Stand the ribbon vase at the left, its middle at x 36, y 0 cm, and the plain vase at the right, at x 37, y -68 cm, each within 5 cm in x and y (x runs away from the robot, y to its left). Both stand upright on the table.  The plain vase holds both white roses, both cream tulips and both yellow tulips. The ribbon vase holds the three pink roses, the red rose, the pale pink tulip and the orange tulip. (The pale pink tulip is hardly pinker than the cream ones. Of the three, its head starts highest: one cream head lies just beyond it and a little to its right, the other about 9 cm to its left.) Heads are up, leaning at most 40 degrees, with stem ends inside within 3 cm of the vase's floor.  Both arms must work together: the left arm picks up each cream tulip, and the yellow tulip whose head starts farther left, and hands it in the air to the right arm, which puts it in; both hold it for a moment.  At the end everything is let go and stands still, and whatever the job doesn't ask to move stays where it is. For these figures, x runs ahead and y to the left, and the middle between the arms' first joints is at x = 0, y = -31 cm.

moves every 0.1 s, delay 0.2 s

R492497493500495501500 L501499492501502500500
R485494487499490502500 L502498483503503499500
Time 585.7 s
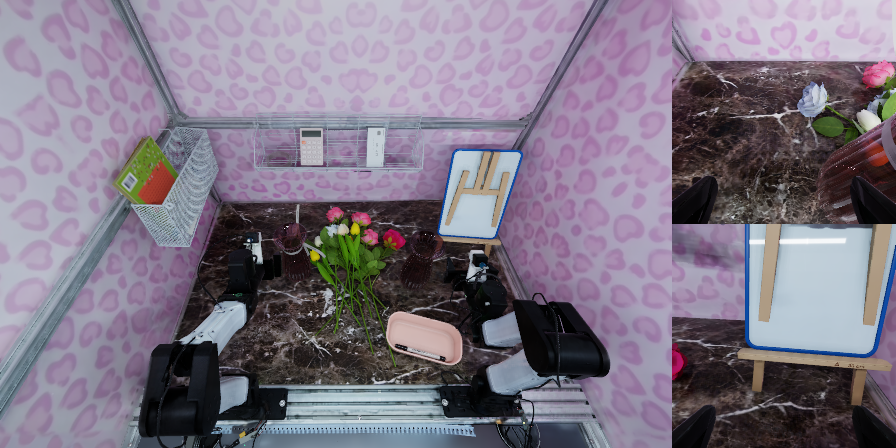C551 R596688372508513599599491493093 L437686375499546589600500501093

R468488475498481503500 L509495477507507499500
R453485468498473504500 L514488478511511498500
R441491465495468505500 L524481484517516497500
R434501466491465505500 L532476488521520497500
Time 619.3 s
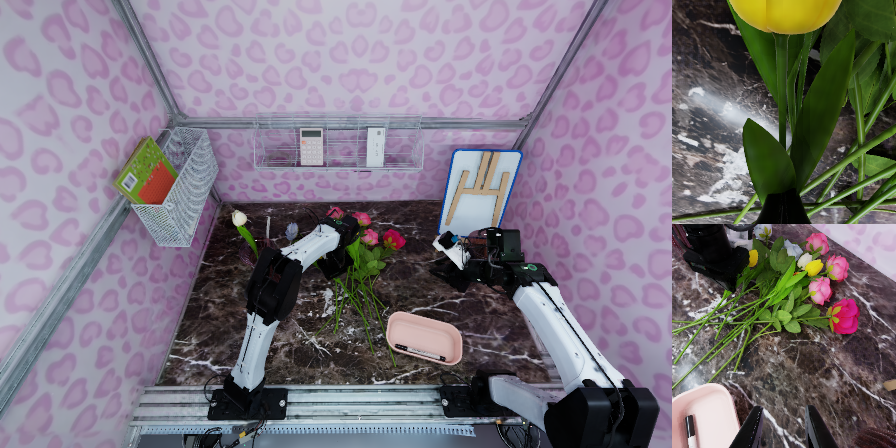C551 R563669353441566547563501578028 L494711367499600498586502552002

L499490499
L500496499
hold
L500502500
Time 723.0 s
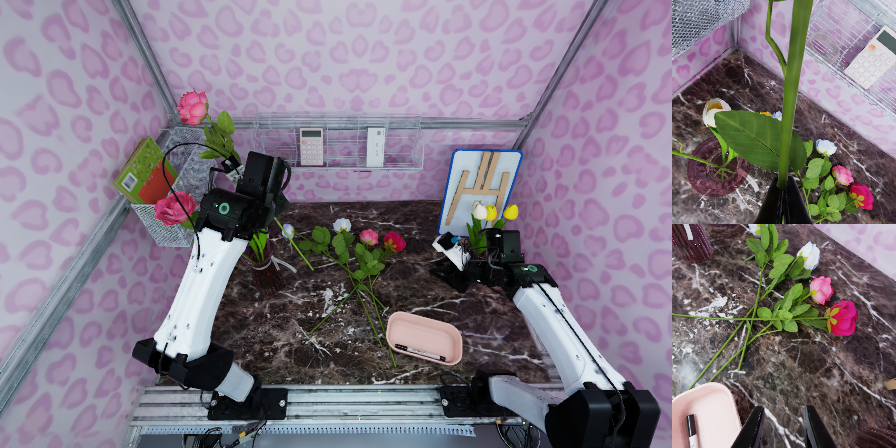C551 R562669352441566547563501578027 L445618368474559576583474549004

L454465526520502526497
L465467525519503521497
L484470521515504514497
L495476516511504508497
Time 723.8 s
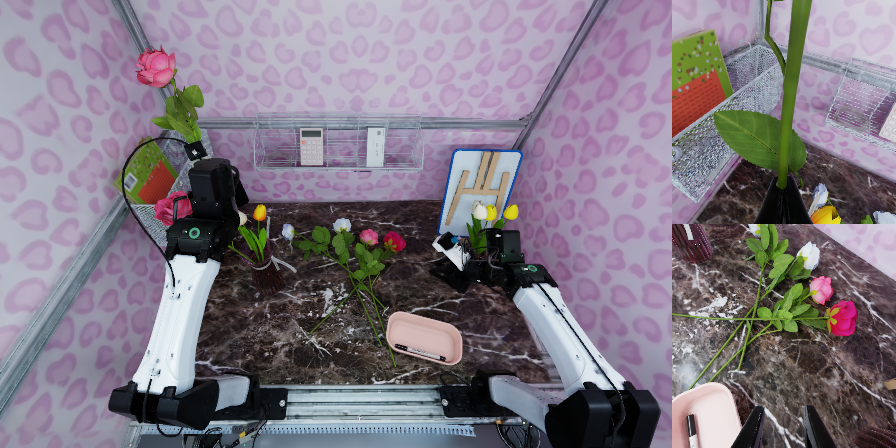C551 R562669352441566547563501578027 L426609374459532586589493545004

L500492505504501500497
L499495504
L499497503
L500499502
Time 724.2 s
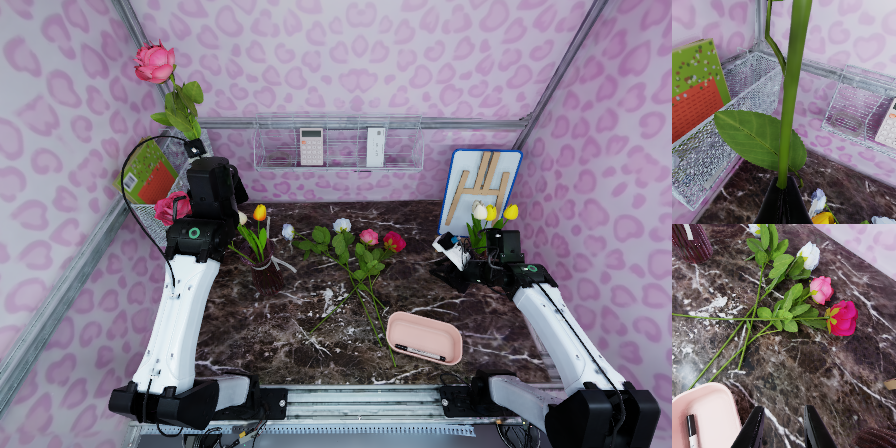C551 R562669352441566547563501578027 L426607375460528587590492543004

hold
L500502501
hold
hold
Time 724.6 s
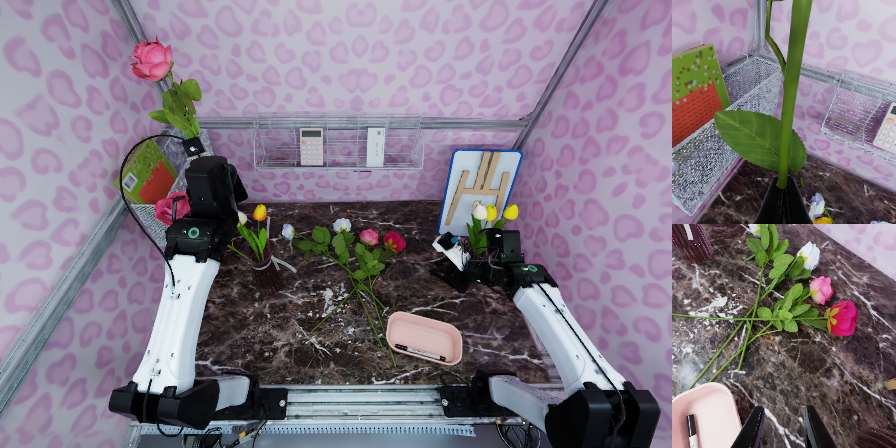C551 R562669352441566547563501578027 L426607376461528588590491543004

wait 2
L502513499
L504525497
L506543495
L507548492
L509549491504499499497
L509548491506498499497
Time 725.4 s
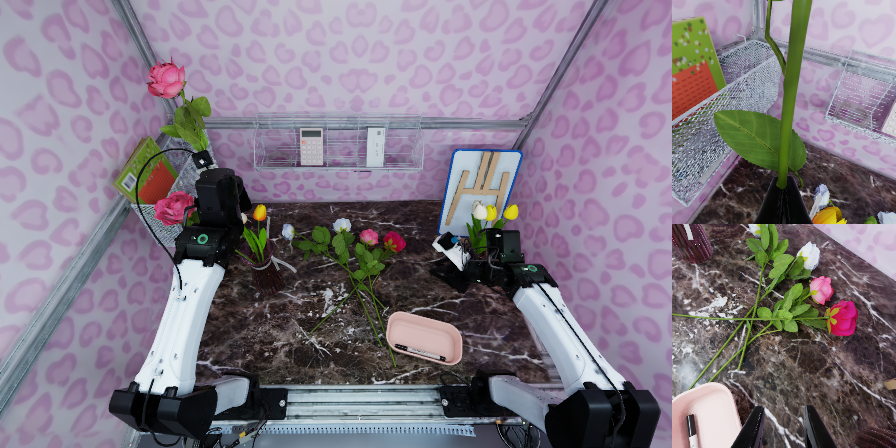C551 R562669352441566547563501578027 L427621375461532586590494543004

L509552491507498499497
L509554492507497498497
L508553493508497498497
L508550493508497498497
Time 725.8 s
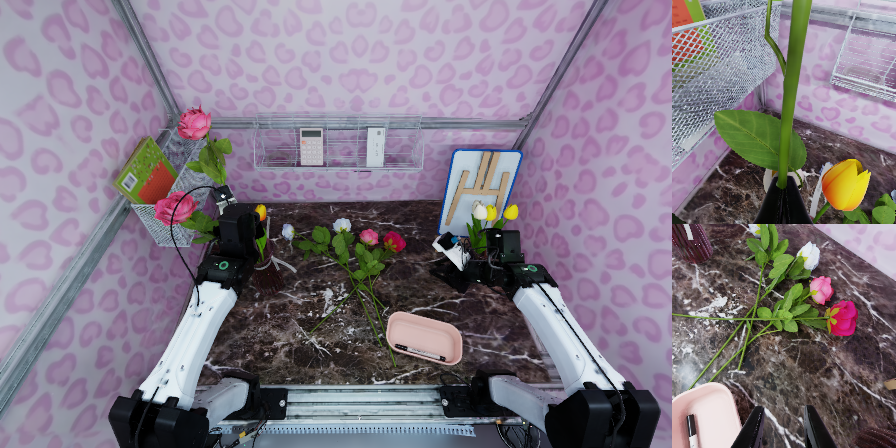C551 R562669352441566547563501578027 L430643372461533586591496542004

L506537494508497498497
L504525495509497497497
L503514496509497497497
L502514496507497498497
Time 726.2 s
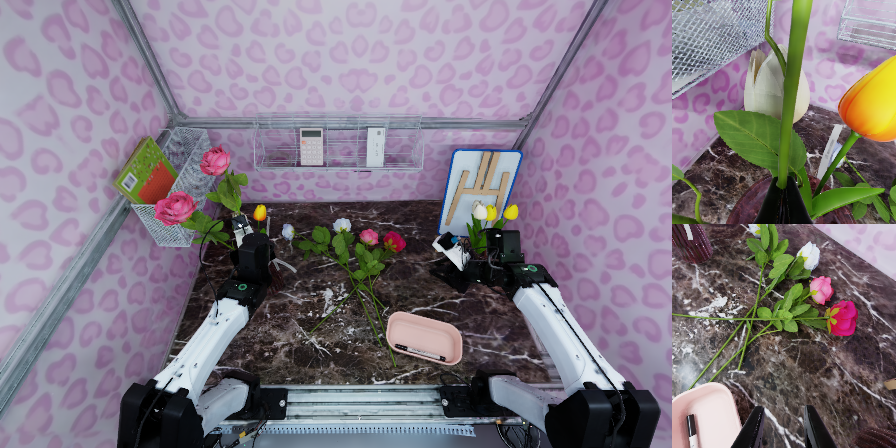C551 R562669352441566547563501578027 L433660370461532586591496542004

L501508496505498498497
L500504497504498498497
L499502498503498498497
L499503497
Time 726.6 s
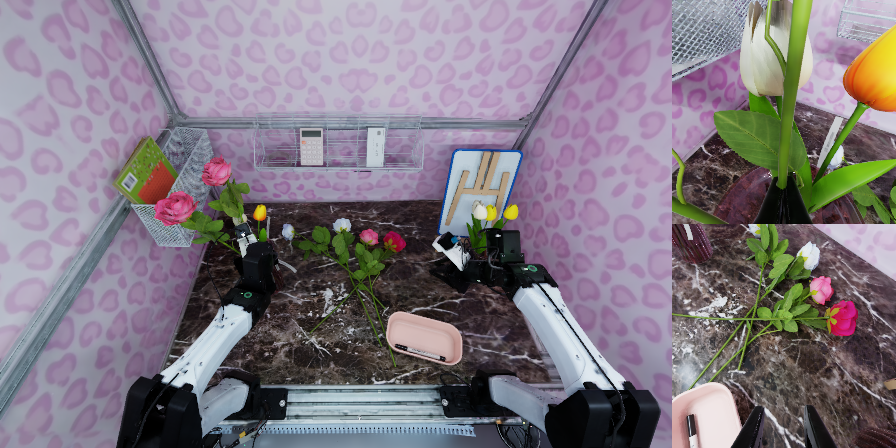C551 R562669352441566547563501578027 L434663370461529588590493542004

L499506496
L499507496
L499506496
L500502498
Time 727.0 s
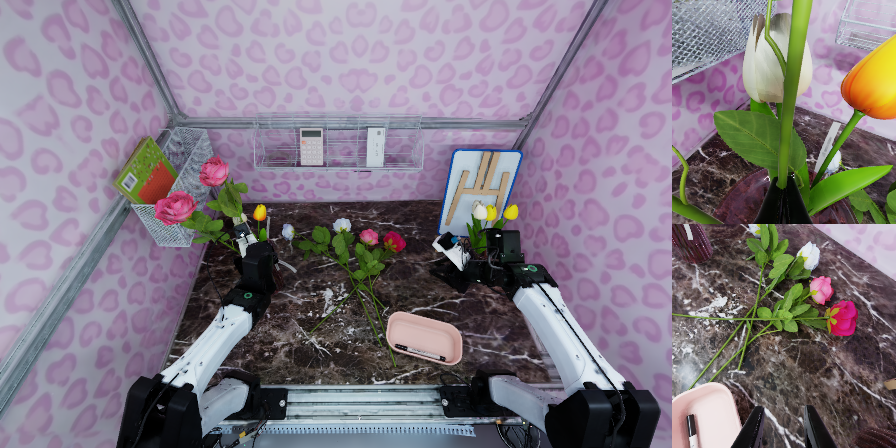C551 R562669352441566547563501578027 L434663370461528588590492543004

L500502498
L500502498
L500502498
L501502499
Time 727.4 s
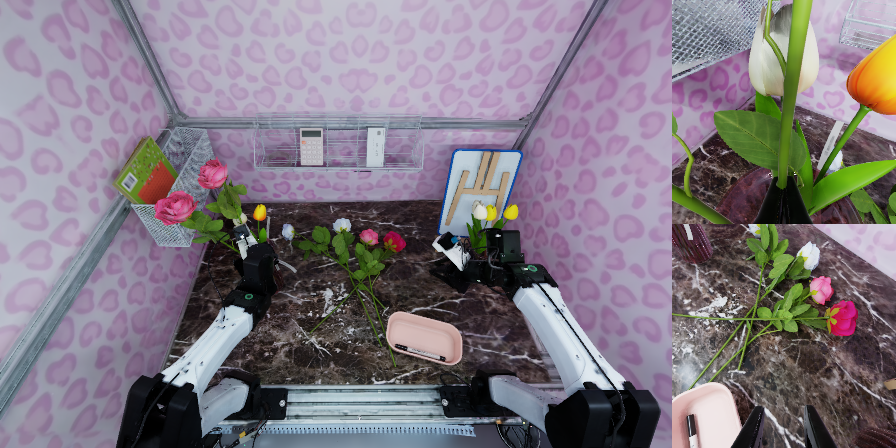C551 R562669352441566547563501578027 L434663370460527587589491544004

L501502499
L501502500
L500503500
L500502500
L500502500
L500502500498500501524
L500501500498500501524
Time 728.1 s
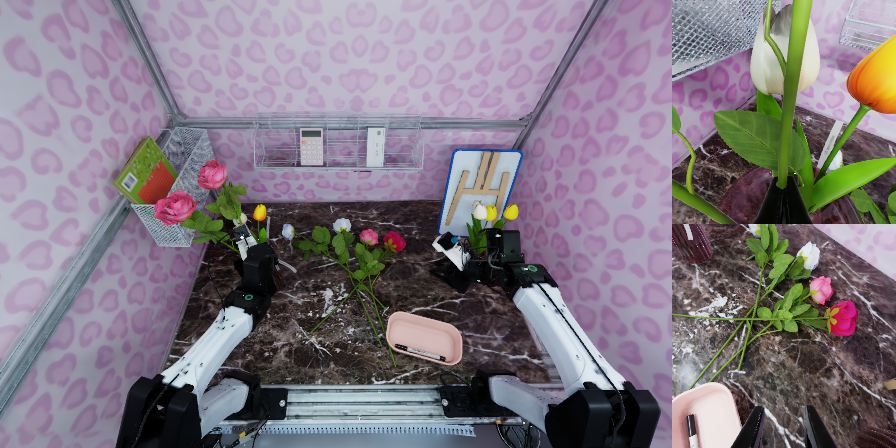C551 R562669352441566547563501578027 L434663369460527588589490544004

L500502500498500501518
L499503500
L504501489
L509500478
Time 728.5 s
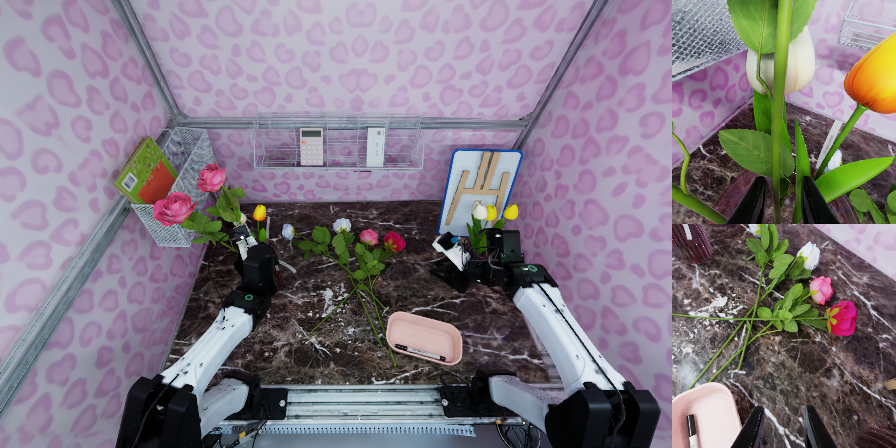C551 R562669352441566547563501578027 L434663369460527588589491544027

L518498459
L522495446500499500500
L529494438497500501500
L531496435494500502500
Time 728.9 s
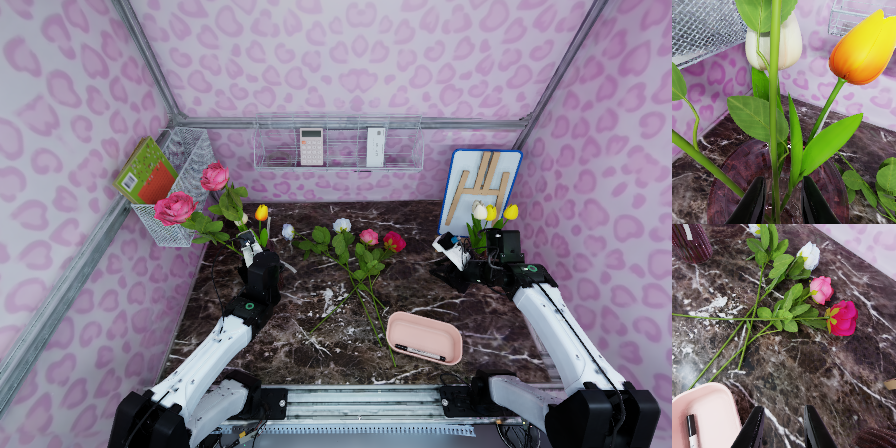C551 R562669352441566547563501578027 L442662360465528589592492539027

L534503445488502504500
L534501455486503505500
L534507472482505507500
L536513483479509508500
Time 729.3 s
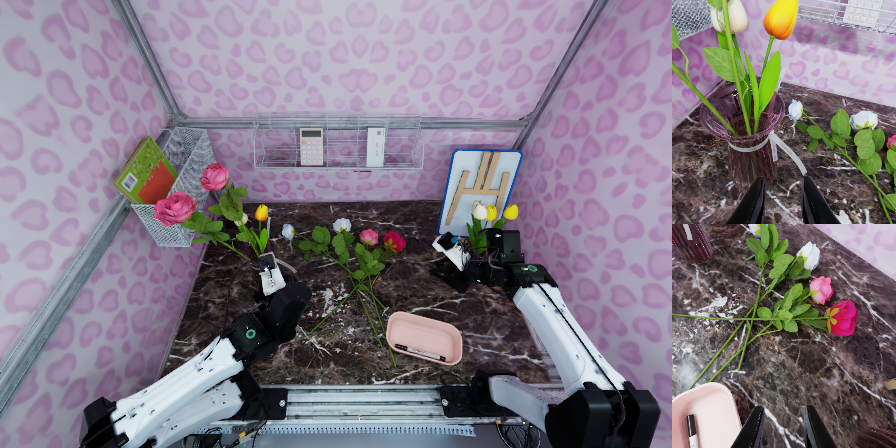C551 R562669352441566547563501578027 L460661342478537590596495526027

L538517495477513507500
L544518503476517505500
L550520512475521504500
L553522518473524504500
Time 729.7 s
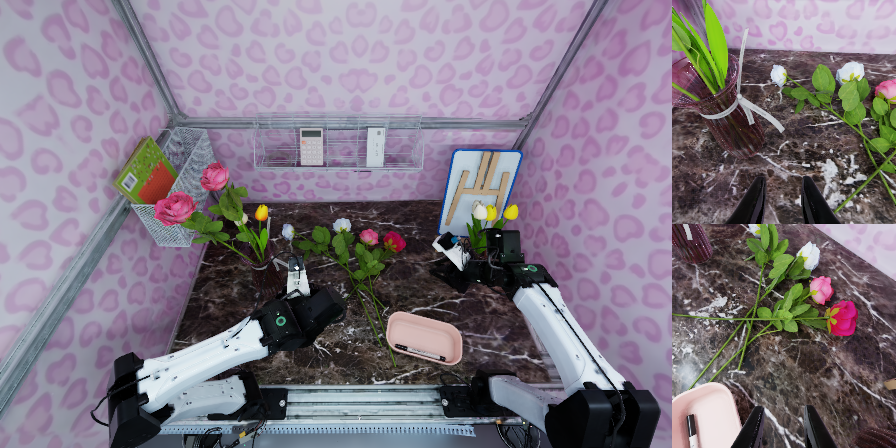C551 R562669352441566547563501578027 L473666339484555582599509514027

L555523524473526503500
L558522527474528501500
L560523530474529501500
L559525531475530501500
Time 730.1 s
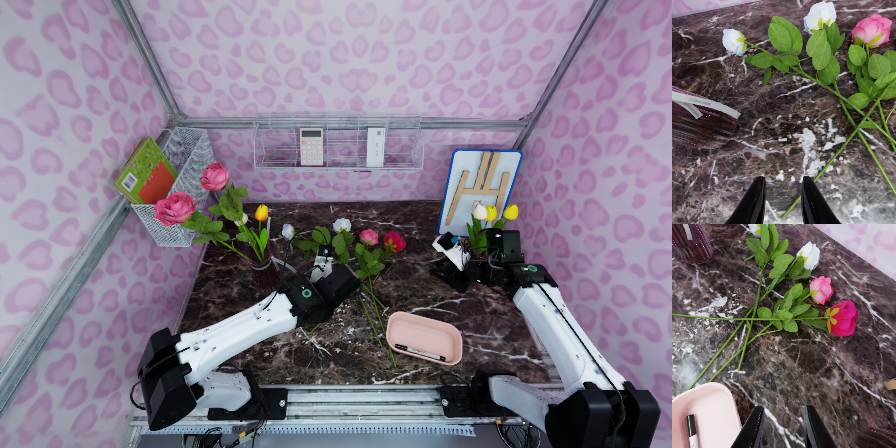C551 R562669352441566547563501578027 L487675346493577564598517490027

L558526532474530501500
L554528531474530502500
L549528530474529502500
L545529527474528502500
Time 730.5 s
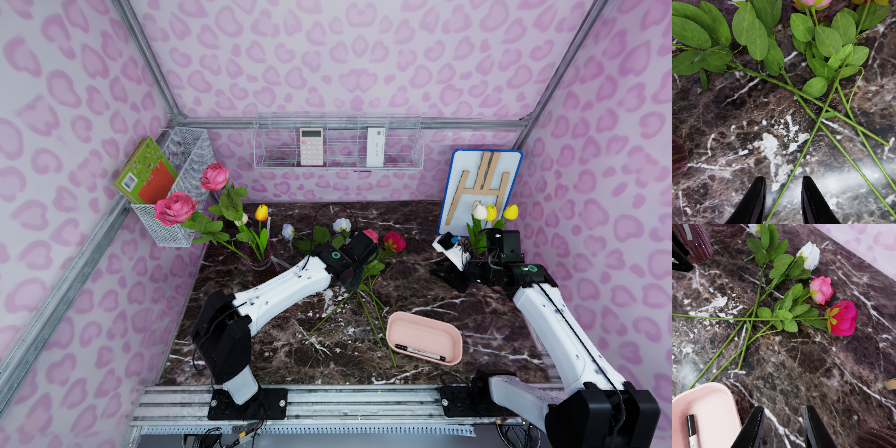C551 R562669352441566547563501578027 L504684358505591541592512463027

L534525518478524502500
L524521511481520503500
L510513499486514503500
L503505495491509501500
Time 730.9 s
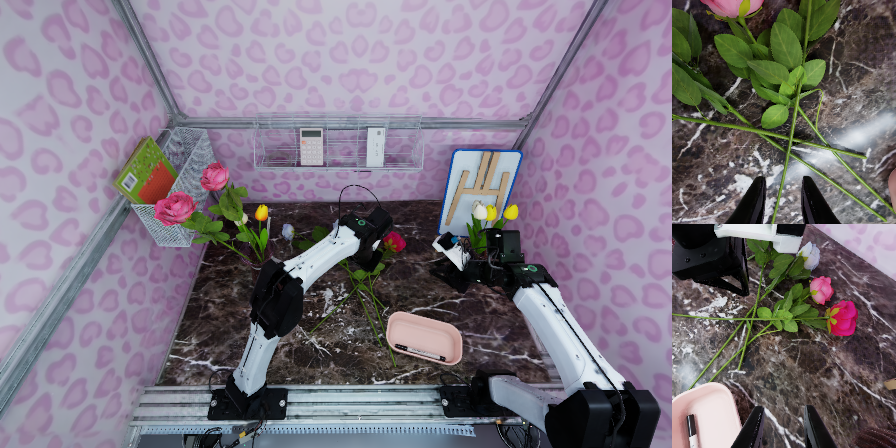C551 R562669352441566547563501578027 L517692369509598520581504442027

L497503493494505501500
L498501498497503500500
hold
L500500503
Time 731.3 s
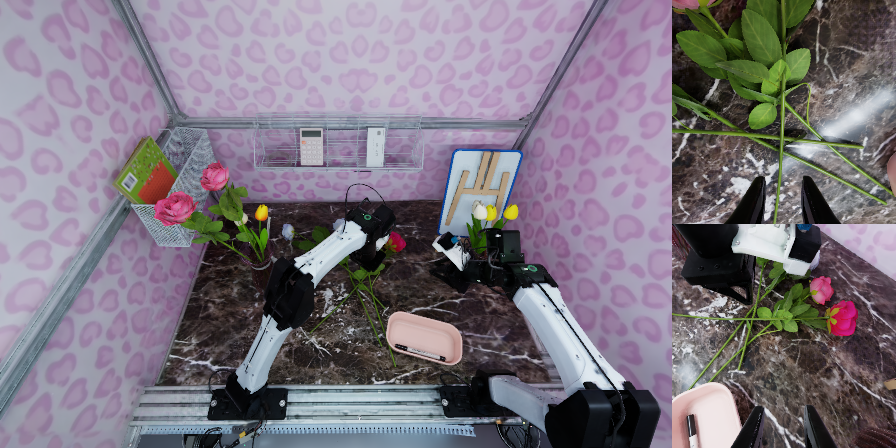C551 R562669352441566547563501578027 L518694367508599512577501436027

L501500504
L501501503
L502501502
L502502501
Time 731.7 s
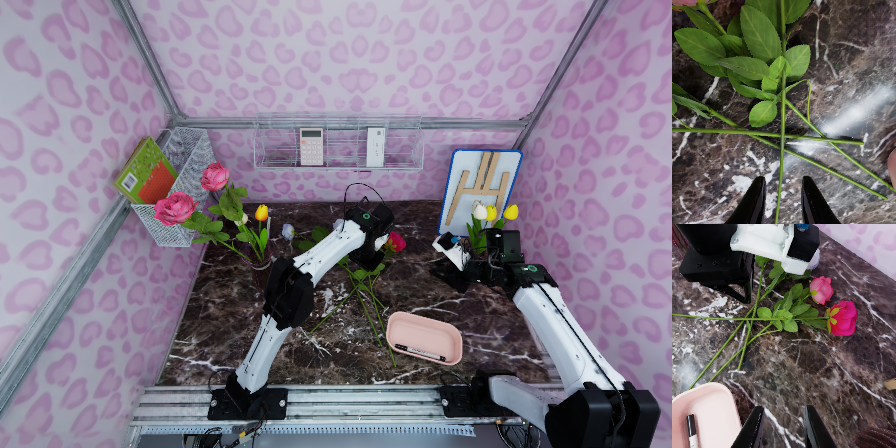C551 R562669352441566547563501578027 L518693368509599511576500435027

L502502501
L501502501
hold
hold
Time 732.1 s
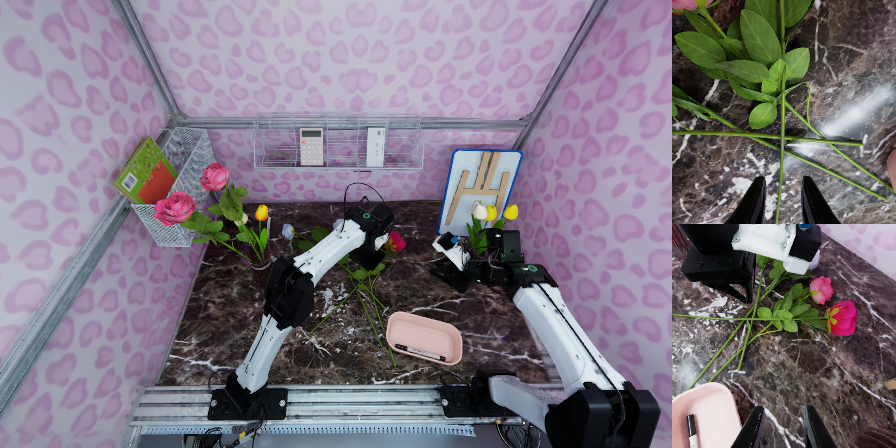C551 R562669352441566547563501578027 L518694368509599511576500435027

hold
L501511502
L502522503
L502536504499500501491
L502544506499500501491
L503543507498500502495
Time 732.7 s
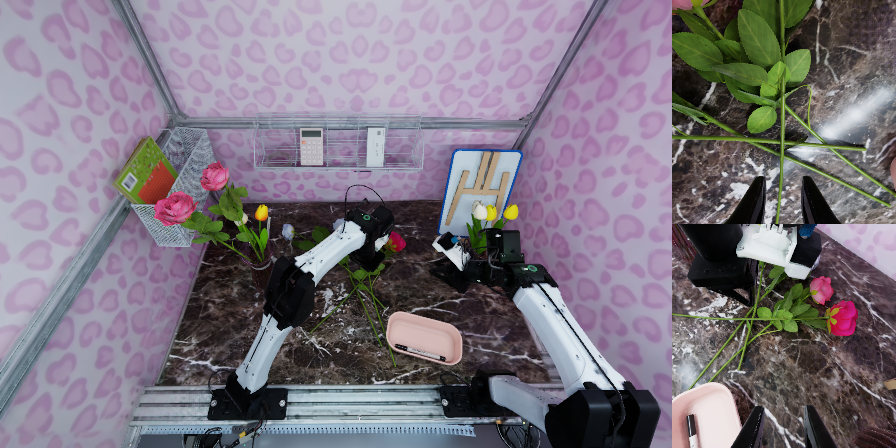C551 R562669352441566547563501578027 L518698368509599511576500435024

L502541506497500503500
L501533505497500503500
L501527504497500502500
L502517504
